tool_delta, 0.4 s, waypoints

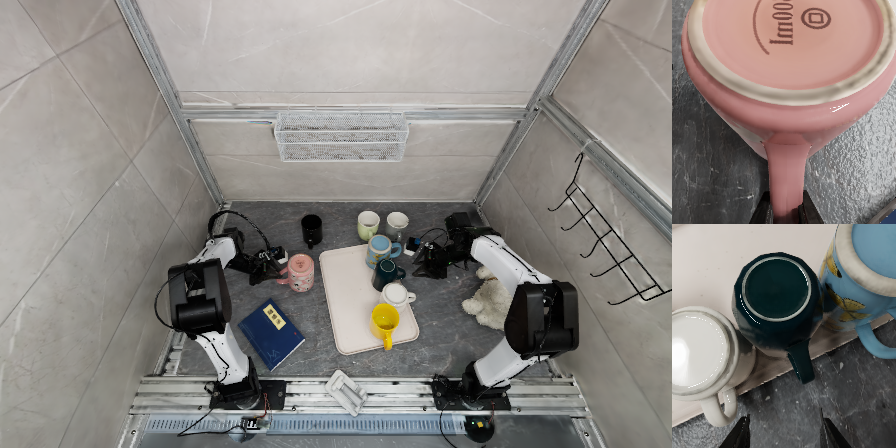R 263 760 449, -55 82 14, 24 0 97, 42. L -193 813 455, 67 74 11, 17 -1 -99, 16. Camera 891, 0 77 64, 100 0 0

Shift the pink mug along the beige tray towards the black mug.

R469465503514506482500 L512499494502506500484
